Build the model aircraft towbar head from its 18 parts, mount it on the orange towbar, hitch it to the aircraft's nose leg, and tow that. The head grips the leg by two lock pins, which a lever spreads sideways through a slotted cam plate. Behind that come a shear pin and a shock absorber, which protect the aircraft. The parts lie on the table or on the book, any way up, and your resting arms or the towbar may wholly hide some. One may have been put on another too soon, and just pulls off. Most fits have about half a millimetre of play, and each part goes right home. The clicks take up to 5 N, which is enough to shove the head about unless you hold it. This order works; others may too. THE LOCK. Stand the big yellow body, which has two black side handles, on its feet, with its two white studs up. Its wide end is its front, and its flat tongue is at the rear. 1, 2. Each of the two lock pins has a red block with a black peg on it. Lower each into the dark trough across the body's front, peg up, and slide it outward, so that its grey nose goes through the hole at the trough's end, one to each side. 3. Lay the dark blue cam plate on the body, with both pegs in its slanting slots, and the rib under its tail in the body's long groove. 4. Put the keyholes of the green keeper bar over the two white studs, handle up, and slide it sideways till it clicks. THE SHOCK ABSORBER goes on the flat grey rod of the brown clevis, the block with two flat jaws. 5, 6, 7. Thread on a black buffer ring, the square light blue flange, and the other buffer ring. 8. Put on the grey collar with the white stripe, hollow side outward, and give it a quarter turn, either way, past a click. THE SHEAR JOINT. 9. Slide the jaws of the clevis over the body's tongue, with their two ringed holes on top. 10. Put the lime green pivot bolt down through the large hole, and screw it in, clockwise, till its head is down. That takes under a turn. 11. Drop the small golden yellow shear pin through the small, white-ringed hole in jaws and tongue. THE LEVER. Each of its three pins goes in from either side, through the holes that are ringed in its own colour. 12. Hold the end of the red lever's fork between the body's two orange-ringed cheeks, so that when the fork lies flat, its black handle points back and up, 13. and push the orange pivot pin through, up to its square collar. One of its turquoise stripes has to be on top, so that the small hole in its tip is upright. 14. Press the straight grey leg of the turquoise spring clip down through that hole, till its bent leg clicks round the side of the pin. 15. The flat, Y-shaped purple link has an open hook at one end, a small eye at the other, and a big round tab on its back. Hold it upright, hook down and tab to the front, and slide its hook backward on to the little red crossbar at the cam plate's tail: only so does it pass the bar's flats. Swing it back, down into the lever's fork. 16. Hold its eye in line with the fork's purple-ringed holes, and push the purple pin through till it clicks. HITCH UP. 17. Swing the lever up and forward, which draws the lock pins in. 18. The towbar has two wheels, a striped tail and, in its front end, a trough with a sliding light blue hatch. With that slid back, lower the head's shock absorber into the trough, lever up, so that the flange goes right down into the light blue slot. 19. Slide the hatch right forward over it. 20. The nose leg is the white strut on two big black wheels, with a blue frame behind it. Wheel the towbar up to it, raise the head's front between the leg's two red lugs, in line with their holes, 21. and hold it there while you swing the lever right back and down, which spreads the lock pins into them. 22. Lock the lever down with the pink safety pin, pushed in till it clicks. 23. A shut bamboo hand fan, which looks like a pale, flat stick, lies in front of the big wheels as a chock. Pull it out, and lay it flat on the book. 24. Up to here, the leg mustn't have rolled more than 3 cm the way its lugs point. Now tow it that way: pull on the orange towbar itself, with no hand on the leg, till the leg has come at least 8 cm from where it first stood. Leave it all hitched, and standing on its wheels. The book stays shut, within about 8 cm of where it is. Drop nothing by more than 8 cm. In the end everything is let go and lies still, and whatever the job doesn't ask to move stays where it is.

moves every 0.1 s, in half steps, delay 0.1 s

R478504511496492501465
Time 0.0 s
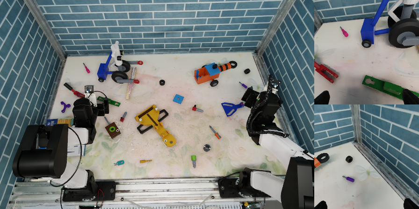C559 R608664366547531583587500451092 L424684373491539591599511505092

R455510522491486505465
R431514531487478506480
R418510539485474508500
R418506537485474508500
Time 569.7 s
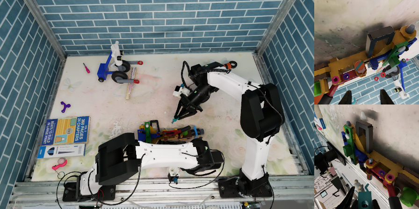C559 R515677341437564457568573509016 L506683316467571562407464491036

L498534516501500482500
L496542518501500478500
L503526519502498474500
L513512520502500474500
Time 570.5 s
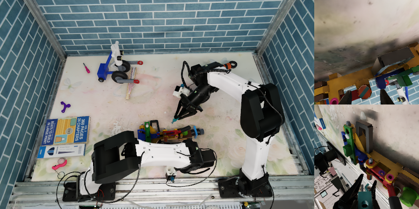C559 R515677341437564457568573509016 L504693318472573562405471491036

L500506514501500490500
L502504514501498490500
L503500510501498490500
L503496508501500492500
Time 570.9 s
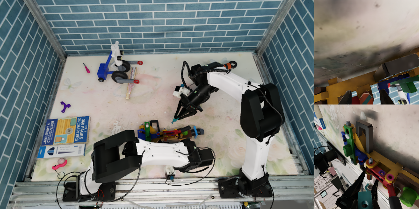C559 R515677341437564457568573509016 L504695320473574562404472491036

L501496506501500492500
L499496506501500494500
L499494506501498494500
L499494506501498494500
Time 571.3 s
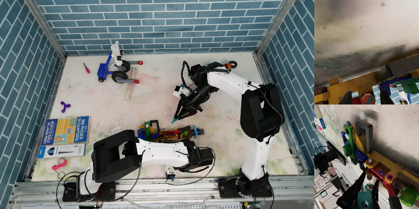C559 R515677341437564457568573509016 L504695320473574562404473491036

L499492504501498494500
L500492502501500494500
L502494500
hold
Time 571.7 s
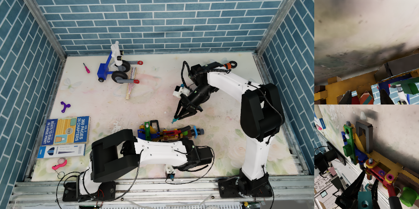C559 R515677341437564457568573509016 L504694320475574562404475491036

hold
hold
L498502500500500500469
L498502500500500502469
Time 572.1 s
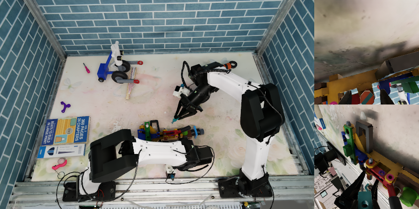C559 R515677341437564457568573509016 L504694320475574562403476491021

L498502500500500502485
L500502500500498500492
L500502500500498500492
L500502500500498500492
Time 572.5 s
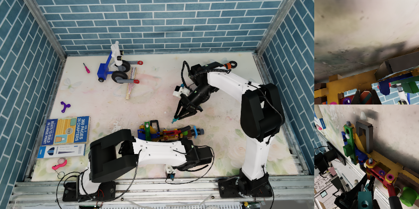C559 R515677341437564457568573509016 L504694320475574562403475491013

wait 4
L500500498499502492490
L500500498498504484490
L503500496500504472490
L505500497499502462490
L505500497500502456490
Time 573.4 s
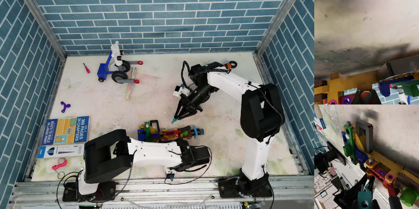C559 R515677341437564457568573509016 L504694320486576564401489491013

L507500495501502452490
L506500497501502450490
L508500497501502448490
L510500499502502446490
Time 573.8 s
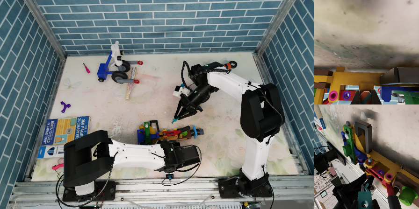C559 R515677341437564457568573509016 L504694320503576565401511491013

L510500499503502448490
L512500500503502448490
L512498500504502446490
L512498500504502446490
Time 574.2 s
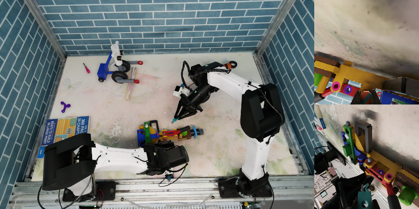C559 R515677341437564457568573509016 L504694320522571567407537492013

L512498500502502444490
L512496500503502448490
L512496500503502448490
L512496500502502456490
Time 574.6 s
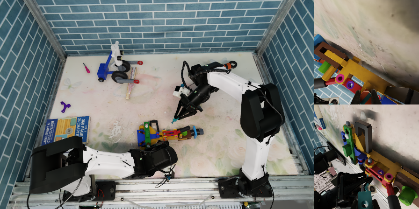C559 R515677341437564457568573509016 L505694320539561569419558494013

L510496501501502462490
L510496503500502474490
L508498503499502482490
L508498503498504488490
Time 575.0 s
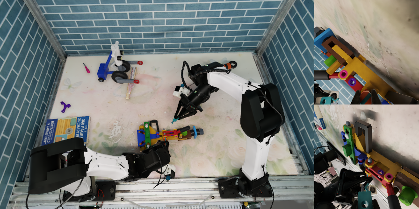C559 R515677341437564457568573509016 L505694320546555569427568494013

L508498503499504492490
L508500499499504492490
L506500497499504494490
L506500497499504494490
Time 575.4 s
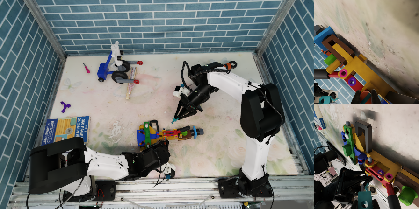C559 R515677341437564457568573509016 L505694321547555569428569494013

L506500497501504494490
L506500497
L506500497
L506500497
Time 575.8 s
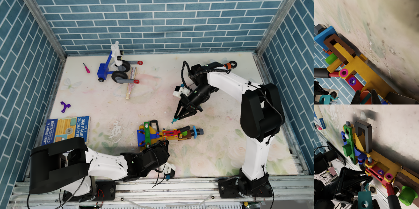C559 R515677341437564457568573509016 L505694321548554569429571495013

L506498497
L506498497
L506498499
L506498499
L506496501
L506496503
L506496503
L506496501
L506496501
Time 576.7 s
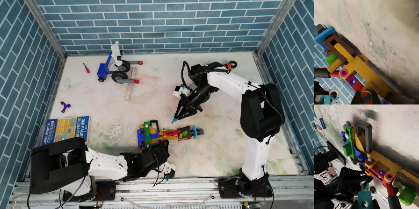C559 R515677341437564457568573509016 L505694321548554569429571495013

L504496501
L504496501
L504498501
L504496501
L506496501
R497504495501498492490 L504496501
R493506493500498484490 L504496503
R489510490504498468490 L504498503
R483512490506496456490 L504496503
R483510494511498449490 L504496503
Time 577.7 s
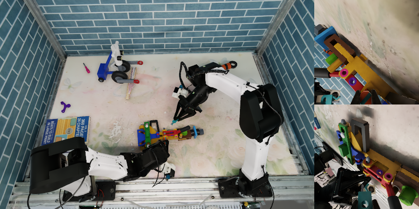C559 R513678339446572457576564512016 L505694321549554569429571495013

R486510496514502445490 L503496505
R494514499516508444490 L503496505
R498514502518510444490 L504496503
R497510506522514445490 L504496503
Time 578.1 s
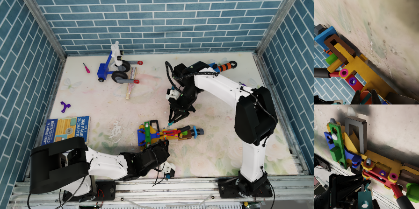C559 R509678336465586463588544518016 L505694321549554569429571495014

R495504509526516447490 L504496503
R494502511532518448490 L504496503
R494498515535520450490 L504496503
R491496519539522453490 L504496503
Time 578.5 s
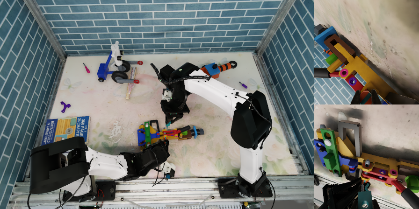C559 R506676335482596477596522519016 L505694321549554569429571495014

R491492523542524457490 L504496503
R493508519537524465490 L504496503
R498526516532522470490 L504496503
R504530517523518479490 L504496503
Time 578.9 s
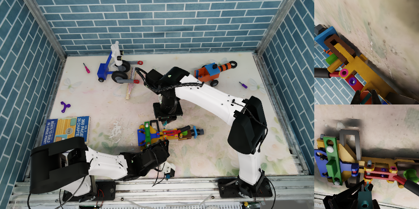C559 R503674334494599491599508515016 L505694321549554569429571495014

R506534517516514484490 L504496503
R503530521513510492490 L504496503
R499530518511508493490 L504496503
R498528516511506495490 L504496503
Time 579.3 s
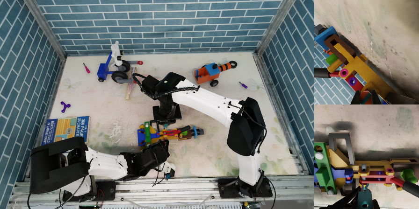C559 R505678334499600494599502511016 L505694321549554569429571495014

R496526514511504495490 L504496503
R496526514508502497490 L504496503
R496520514508502497490 L504496503
R496514514508502497490 L504496503
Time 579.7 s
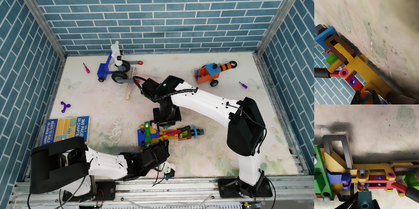C559 R505681334499600495599501511016 L505694321549554569429571495014

R496510514508502497490 L504496503
R498508514508502497490 L504496503
R498508512508504497490 L504496503
R500508512509502495490 L504496503
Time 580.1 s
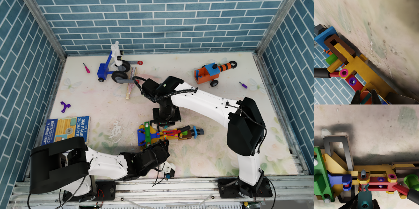C559 R504682335499600496599501510016 L505694321549554569429571495014

R499506510506502497490 L504496503
R499504508 L504496503
R499504506 L504496503
R500504502 L504496503
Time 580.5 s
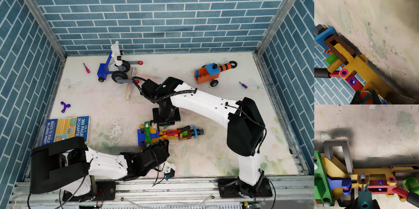C559 R504682336500600499600500510016 L505694321549554569429571495014

R500504502 L504496503
R500504500 L504496503
R500504500 L504496503
R500504500 L504496503
R500504500 L504496503
R500504500 L504496503
R500504500 L504496503
L504496503
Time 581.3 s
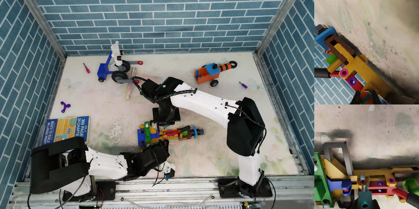C559 R504682336500600499600500510016 L505694321549554569429571495014

L504496503
L504496503
L504496503
L504496503
R500502500 L504496503
L504496503
R498504500 L504496503
R498506498 L504496503
R498508498 L504496503
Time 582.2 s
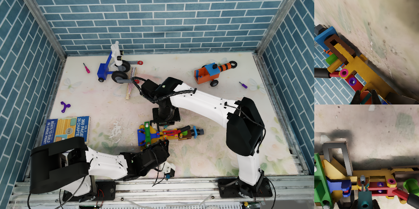C559 R504682336500600499600500510016 L505694321549554569429571495014

R500508498 L504496503
R501508496 L504496503
R503508496 L504496503
R503508496 L504496503
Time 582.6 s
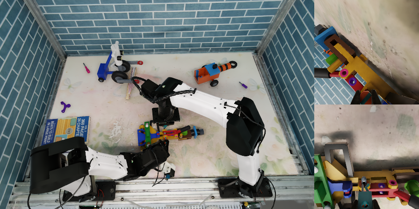C559 R504683336500600500600501510016 L505694321549554569429571495014

R503506496 L504496503
R503504496 L504496503
L504496503
L504496503
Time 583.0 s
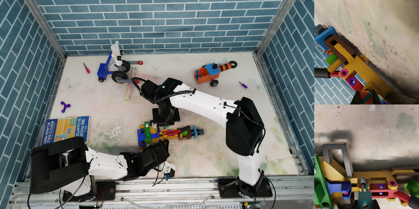C559 R504683336500600499600500510016 L505694321549554569429571495014

L504496503
L504496503
L504496503
R500502498 L504496503
R500502498 L504496503
R500504500 L504496503
R498502502 L504496503
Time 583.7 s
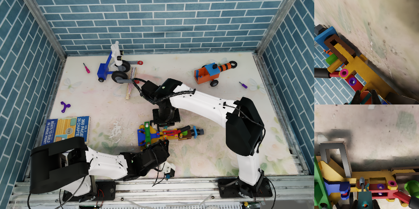C559 R505684336500600499600500510016 L505694321549554569429571495013

R498502502 L504496503
R498504500 L504496503
R500504500 L504496503
R500506500 L504496503
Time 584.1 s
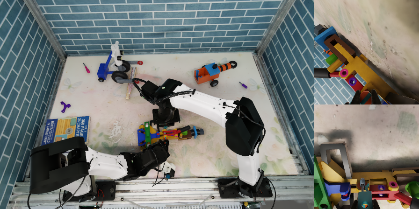C559 R504685336500600499600500510016 L505694321549554569429571495013

R498504500 L504496503
R500504500 L504496503
R500504500 L504496503
R500506500 L504496503
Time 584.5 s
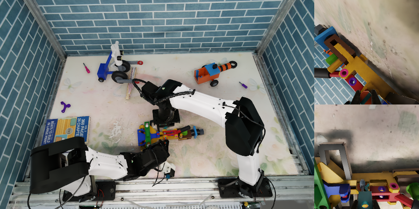C559 R504686336500600499600500510016 L505694321549554569429571495013

L504496503
L504496503
L504496503
L504496503
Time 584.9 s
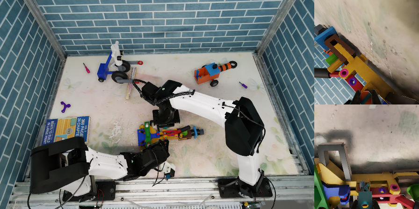C559 R504686336500600499600500510016 L505694321549554569429571495013

L504496503
L504496503
L504496503
L504496503
R500504500 L504496503
R500510500502502500490 L502496502
R502514500 L504496503
R502520500 L504496503
R504514501502502498490 L502496502
R504512499501502496490 L502496502
